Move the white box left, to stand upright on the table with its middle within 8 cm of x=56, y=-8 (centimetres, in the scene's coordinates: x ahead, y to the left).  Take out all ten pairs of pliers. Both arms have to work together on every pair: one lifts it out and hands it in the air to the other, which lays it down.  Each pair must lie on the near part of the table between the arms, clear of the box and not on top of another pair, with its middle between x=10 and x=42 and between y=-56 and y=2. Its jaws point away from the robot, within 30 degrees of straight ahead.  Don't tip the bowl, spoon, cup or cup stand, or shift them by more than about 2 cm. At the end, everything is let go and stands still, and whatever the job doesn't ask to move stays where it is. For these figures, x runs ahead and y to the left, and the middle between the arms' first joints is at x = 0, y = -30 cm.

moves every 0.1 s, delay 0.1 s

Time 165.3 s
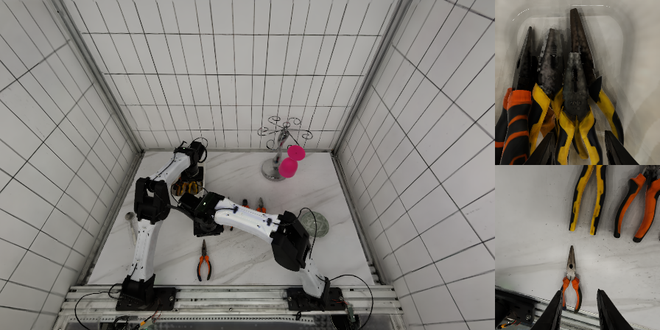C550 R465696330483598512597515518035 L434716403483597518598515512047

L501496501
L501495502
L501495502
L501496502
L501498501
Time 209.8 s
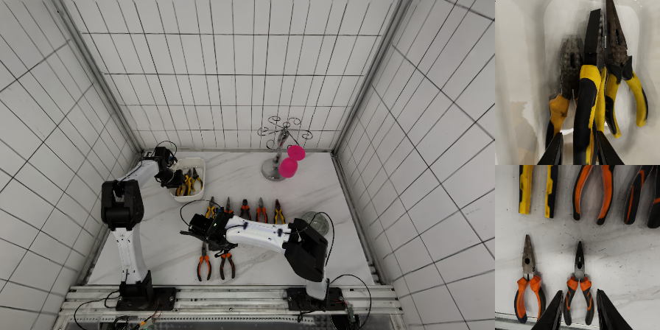C550 R481703323496597525599500516034 L421716398524594524596474508031

R499480501503500505500 L503507498
R498483501502500505500 L502507498
R497486501502500505500 L501505498
R497487502502500504500 L499503498
R497488502502500504500
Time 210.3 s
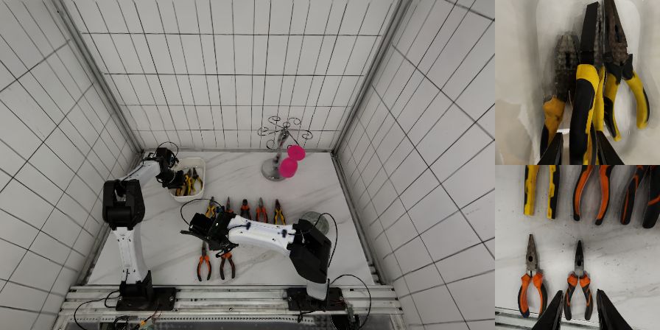C550 R481701322495597525599501516034 L423717398525594523596473507031

R497488502502500504500
R496488502502500504500
R497489502502500504500
R497492502501500503500
R497496501
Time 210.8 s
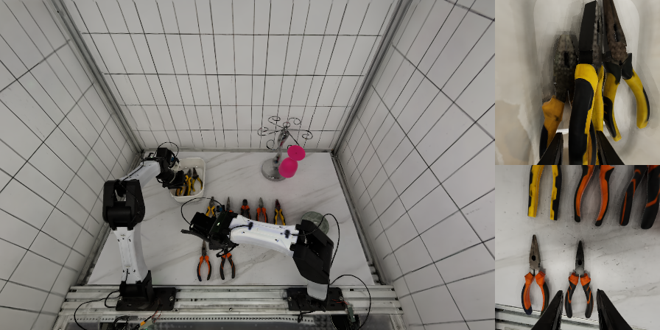C550 R481699323492596526599504516034 L423717397525594523596473506031

R497499501
R498500501
hold
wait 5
L500500499500500500470
L500500499500500500470
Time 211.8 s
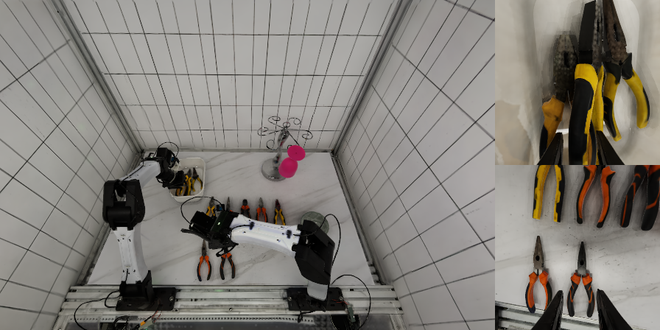C550 R481698323491596527599505516034 L422717397524594522596474506023

L501498501501500500485
L501498501500499500485
L501498501500499500485
L501498501
L500498501
L500498501
L500498501
L500498501
L500498501
L500498501
L500498501
L500498501
L500498502
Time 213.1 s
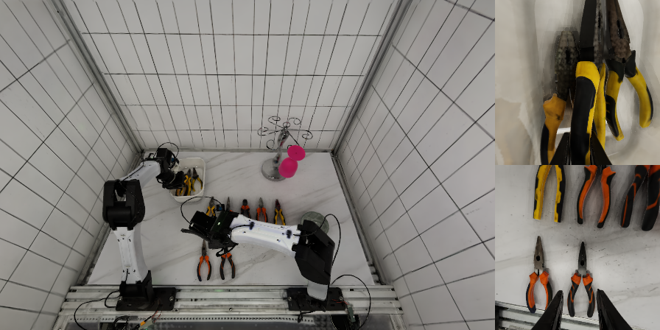C550 R481698323491596527599505516034 L422718397524594522596474507016

L500498502
L500498502
L500498502
R501497505501499500500 L500491500503496494490
R501492510503499500500 L500483497505491487490
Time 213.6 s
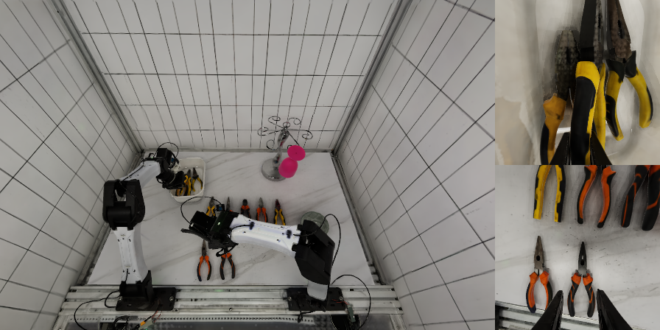C550 R480698323491596527599505516034 L422718397524595522596474508016

R501485518505497499500 L500473495507487483490
R503479525507496499500 L500461494509485481490
R506476530508496497505 L501449501511493492490
R510478530508496495505 L504441510514503503490
R511480527508496494505 L507431517516509508490
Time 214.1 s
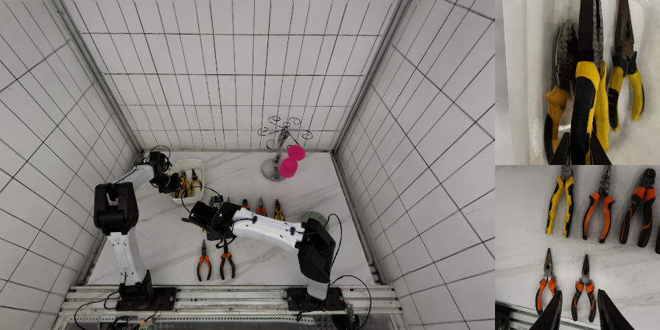C550 R478690331486593533598508520039 L420714392530592524591465521016

R511484524507495494500 L506422521517511510490
R511492515505496493500 L506430520518510506490
R510493514504497494500 L504435516516509506490
R509492514504497494500 L502438509513507504490
R509489518505497495500 L502434508511506503490
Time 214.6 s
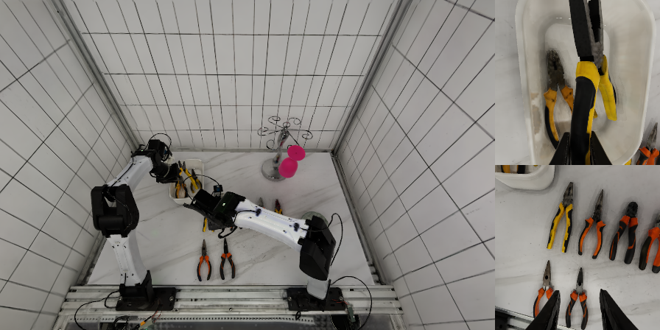C550 R479684338486592537597505524041 L420699395522594527596474512016

R509486520506497495500 L504428509511505501490
R509490516505498495500 L505440509511505500490
R508490516505498495500 L513446503511504497490
R508490517505498495500 L520453497511504494490
R508488520505498495500 L525449494512503492490
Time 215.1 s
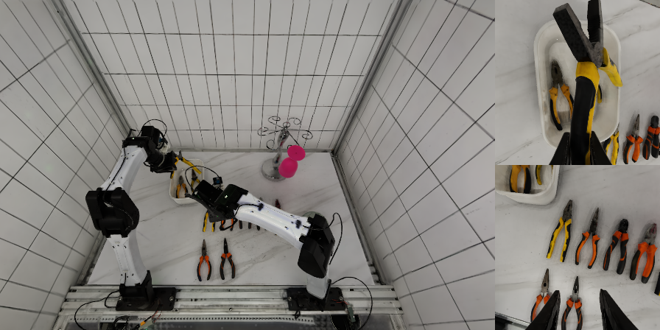C550 R480679344485590542596503527041 L421684395521593529596475510016

R509486522506497495500 L535447493518501488490
R509485522506497495500 L544449492524500484490
R509486520506497495500 L546456491525500482490
R508486520506497495505 L549462497527499481490
R508486521506497495505 L550464505529499480490
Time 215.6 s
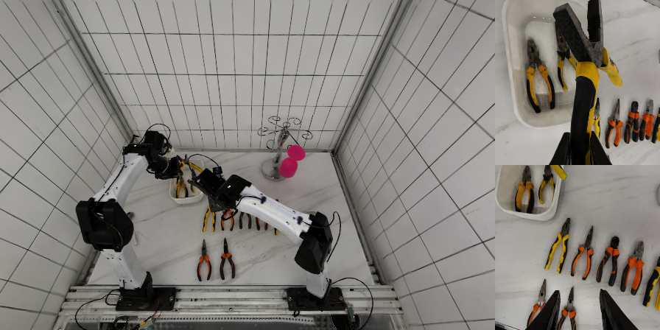C550 R480672352484587547595501530043 L433679385530589535593464510016

R508487520505497495500 L547464507530498480490
R508487521505497495500 L549460507531498479490
R508486521505497495500 L549455508533498478490
R508487520505497495500 L548452509533498478490
R508487520506497495500 L549451508534498478490
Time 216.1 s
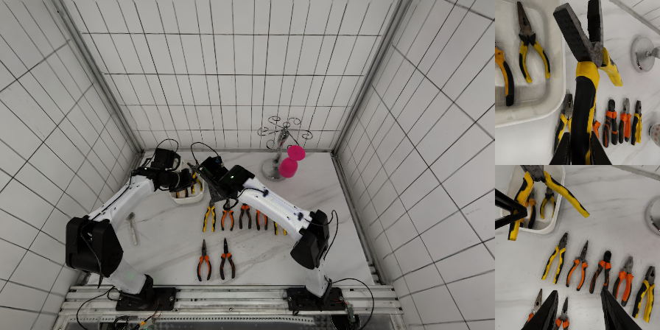C550 R480665360483584552594499533045 L449683377541578547586449509016

R508487520506497495500 L549449507534498477490
R507487519505497495500 L546449507534497478490
R506486520505497495505 L545446507534496477490
R507486521505498495505 L545443507535495476490
R507488519505498495500 L543440506535495475490
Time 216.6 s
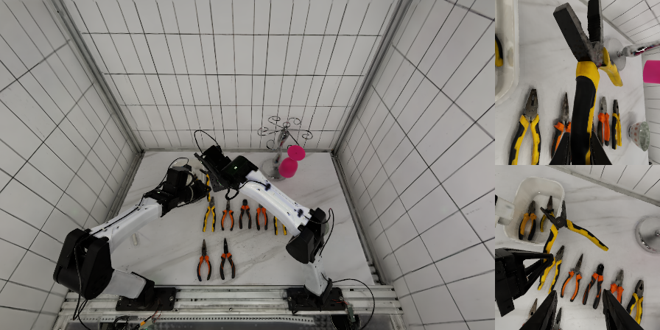C550 R481658367482580557593496536049 L465687370551563558577436503016

R508490518505498495500 L541438505534495475490
R508492516504498495500 L537435507534495475490
R507492515503498495500 L531433508533495476490
R506494513503498496500 L526433509531495477490
R506497510502499496500 L521437509528495479490
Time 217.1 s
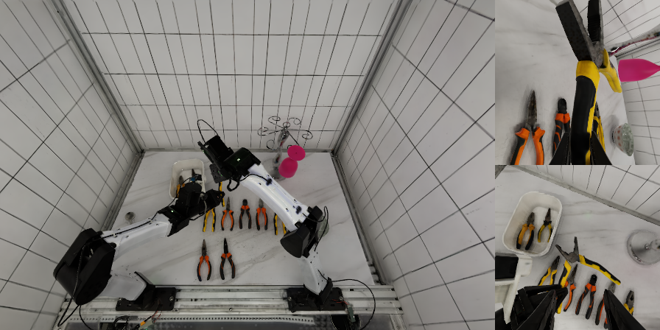C550 R481653374481577561592493538049 L478685366557546568567426494016

R506500506501499496500 L515443509524496482490
R504499506501499497500 L513449508522497484490
R504499506501500497500 L511453506520498485490
R504500507501500497500 L512455504519498486490
R504500507501500497500 L512455502519499486490
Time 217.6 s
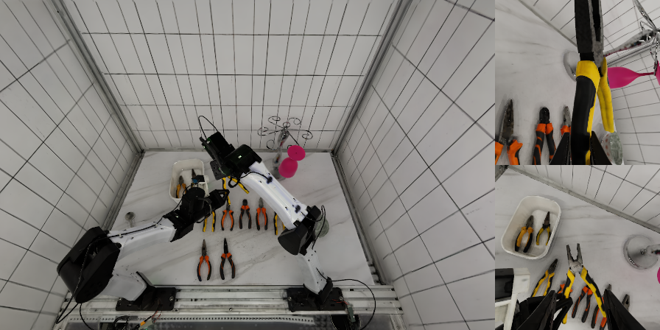C550 R482651375481576562592491539049 L482682366557536574562423490016

R505501506501500497500 L512455502519499485490
R505500507501500497500 L511455502519499485490
R504500505 L509455503518498486490
R504501504 L506455504517499487490
R504503503 L504454505516499487490
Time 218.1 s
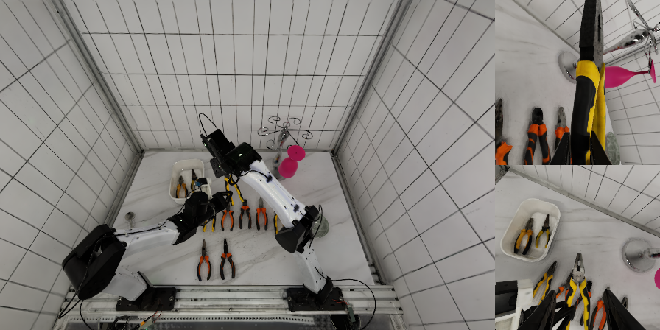C550 R482650377481576562591490540049 L485682365558532575560421487016

R504504502 L503456505516499488490
R504504503 L503457505515499488490
R504503503 L503458504515500489490
R504503503 L503459504514500489490
R503503502 L503462503513500490490
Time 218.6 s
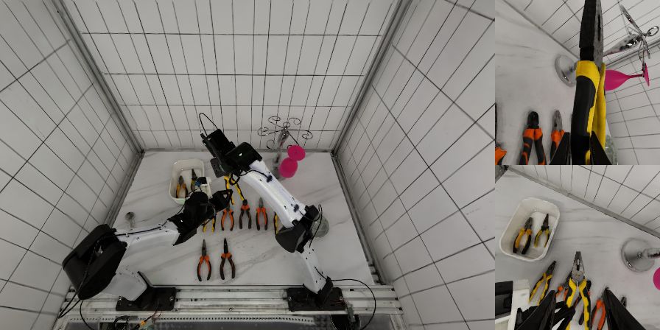C550 R482650377482576562591489540049 L485680365558528577558420485016

R501503501 L503465502512500491490
R500503500 L502469502510500492490
R500503500 L502473501509501494490
L502478501507501495490
L501484500505501497490
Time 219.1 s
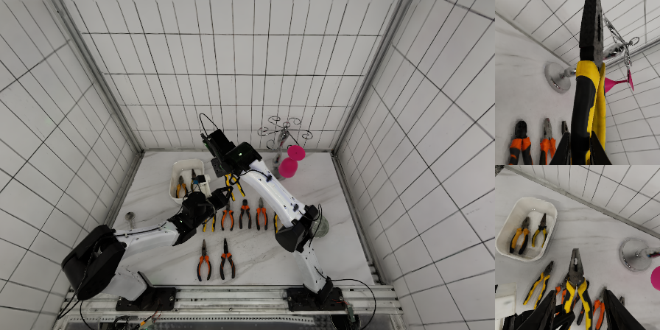C550 R483651377483576563591488539049 L486673366559518579553418479016

L501492500503501498490
L501498500
hold
L500504500
L500504500
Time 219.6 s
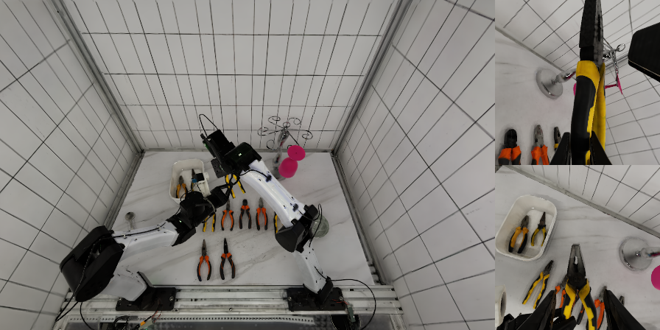C550 R483652377483577562591488539049 L486670366559514579551418476016

R500498500 L500504500
R500498500 L501504500
R499497500 L501504500
R499496500 L500504500
R499496500 L500504500
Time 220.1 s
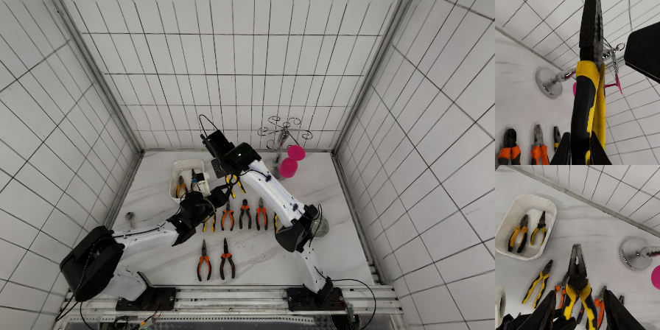C550 R483652377484577562591488540049 L486670366560514579551418476016

R499496500 L500504500
R497502507501497503500 L500504500
R494506512500495504500 L500504500
R493508514500494505500 L500504500
R493504513501495506500 L500504500
R491504510501496505500 L500503500
R491502507501497504500 L500503500
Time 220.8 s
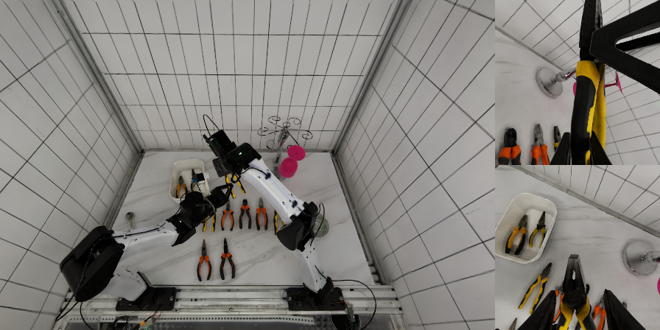C550 R482658382481578560590489542049 L486670366560514579551418476016

R492499506502497504500 L500503500
R493502506501498503500 L500502501
R494505507500498503500 L500502501
R495507507
R495509507
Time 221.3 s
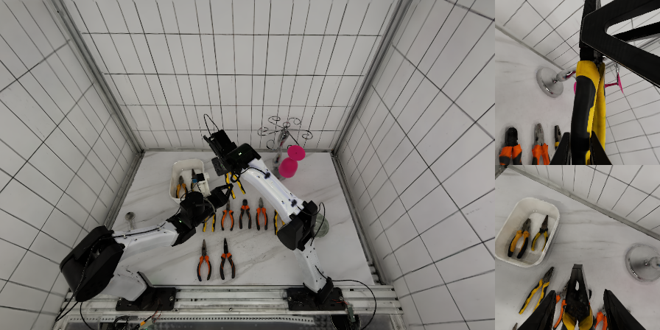C550 R481657384478575562590491543049 L486671366560515579551418476016

R495509505
R495508503
R495508502
R495508502
R496508502
R496508502
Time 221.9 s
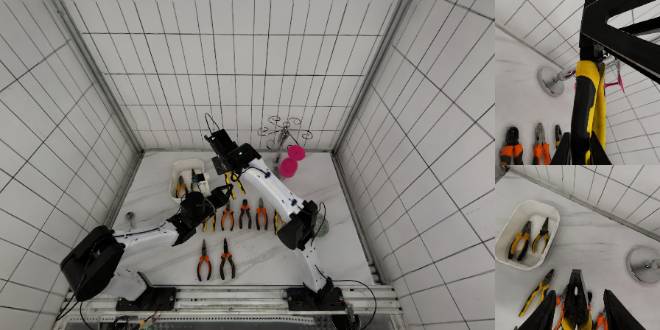C550 R481657385477575562590492544049 L486671366560515579552418476016

R497508502
R498508501
R499505500
hold
hold
